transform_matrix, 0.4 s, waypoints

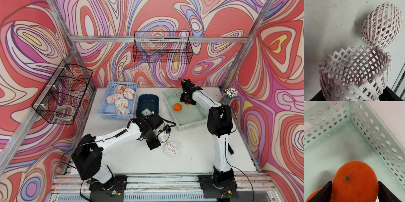R 531 -218 78, 46 -20 -87, -37 -93 2, 66. L 198 44 105, 10 -26 -96, -94 -34 0, 68. Camera -130 63 885, 63 0 -77, -1 -100 0
right matrix: 0.808 -0.371 0.457 0.531 -0.312 -0.928 -0.203 -0.218 0.500 0.021 -0.866 0.078; gripper: 0.066
left matrix: 0.327 -0.940 0.101 0.198 -0.902 -0.342 -0.264 0.044 0.283 -0.005 -0.959 0.105; gripper: 0.068

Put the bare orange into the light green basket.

right matrix: 0.797 -0.374 0.474 0.545 -0.319 -0.927 -0.196 -0.223 0.513 0.006 -0.859 0.045; gripper: 0.061
left matrix: 0.437 -0.895 0.090 0.177 -0.885 -0.446 -0.131 0.062 0.157 -0.022 -0.987 0.054; gripper: 0.058
